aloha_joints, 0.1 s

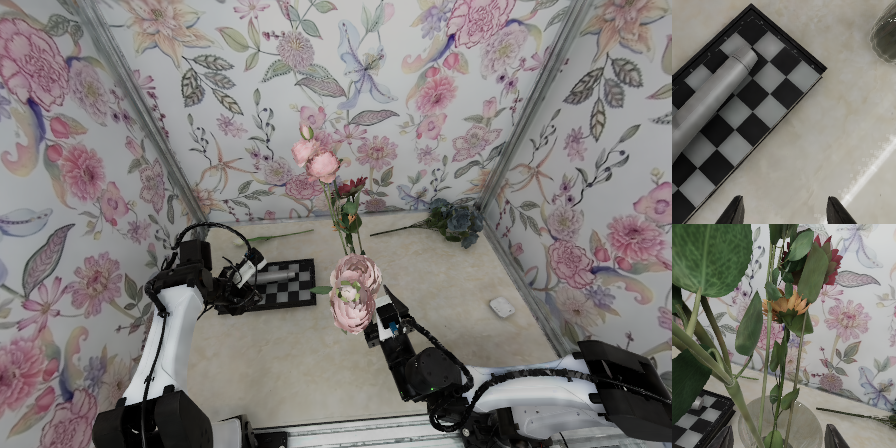R joints 77 78 34 57 61 -23, 220 -16 289, 96 24 12, 21 -96 19, 52. L joints 10 79 70 -60 28 50, 308 281 191, 39 -40 -83, -71 -70 1, 47. Camera -78 71 832, 69 -2 -72, -7 -100 -3
[0.182, 1.387, 1.227, -1.052, 0.489, 0.878, 0.50, 1.339, 1.355, 0.600, 0.990, 1.071, -0.396, 0.55]

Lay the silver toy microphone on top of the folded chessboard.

[0.182, 1.387, 1.227, -1.052, 0.489, 0.878, 0.50, 1.343, 1.314, 0.575, 0.963, 1.046, -0.383, 0.54]
